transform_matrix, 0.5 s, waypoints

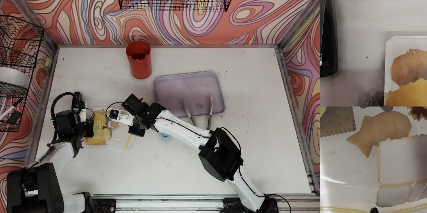R 317 153 28, 10 42 -90, 98 -20 2, 0. L 342 352 14, 63 0 -78, -5 -100 -4, 0. Camera 34 34 906, 39 0 -92, 0 -100 0
right matrix: 0.176 0.979 0.103 0.317 0.884 -0.203 0.420 0.153 0.432 0.018 -0.902 0.028; gripper: 0.000
left matrix: 0.776 -0.052 0.629 0.342 -0.069 -0.998 0.002 0.352 0.627 -0.045 -0.777 0.014; gripper: 0.000

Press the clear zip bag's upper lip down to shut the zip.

right matrix: 0.198 0.977 0.074 0.312 0.906 -0.212 0.366 0.140 0.373 -0.005 -0.928 0.007
left matrix: 0.786 -0.094 0.611 0.300 -0.071 -0.996 -0.062 0.368 0.614 0.005 -0.789 0.013
